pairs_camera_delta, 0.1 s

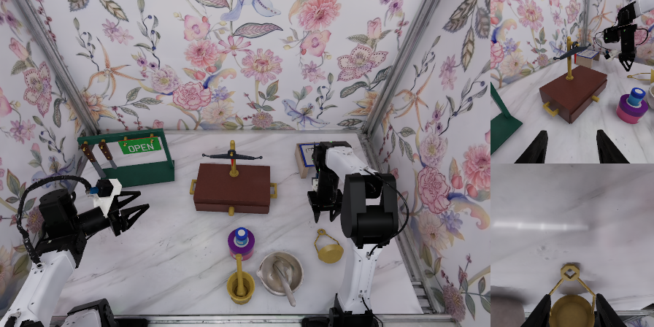R 247 173 910, 5 85 52, 100 -8 2, 44. L -280 100 770, 78 -35 53, 62 60 -52, 48. Camera 865, 0 -64 -77

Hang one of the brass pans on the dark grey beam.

R: position x=-2 y=+2 z=-5 rotation rx=-1.6 ry=-1.5 rz=+0.6 grip=+1 | L: position x=+0 y=+0 z=+0 rotation rx=-0.1 ry=+0.0 rz=+0.0 grip=-1
